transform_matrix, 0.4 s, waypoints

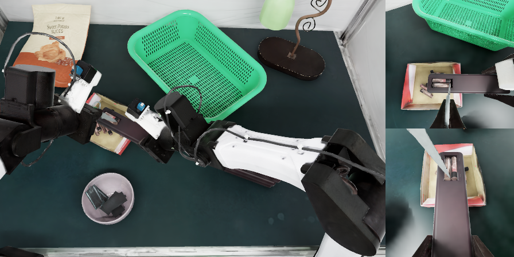R 310 80 77, 35 62 -70, 87 -50 0, 46. L 324 187 168, 59 -37 -72, -50 -87 3, 4. Camera -7 6 728, 47 -5 -88, -1 -100 5
right matrix: 0.355 0.866 0.353 0.310 0.608 -0.500 0.617 0.080 0.710 -0.004 -0.704 0.077; gripper: 0.046
left matrix: 0.635 -0.498 0.591 0.324 -0.339 -0.866 -0.367 0.187 0.695 0.033 -0.719 0.168; gripper: 0.004

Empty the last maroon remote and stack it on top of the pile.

right matrix: 0.348 0.868 0.355 0.311 0.606 -0.497 0.621 0.081 0.715 -0.001 -0.699 0.079; gripper: 0.001
left matrix: 0.627 -0.489 0.606 0.328 -0.328 -0.872 -0.364 0.188 0.707 0.029 -0.707 0.167; gripper: 0.000
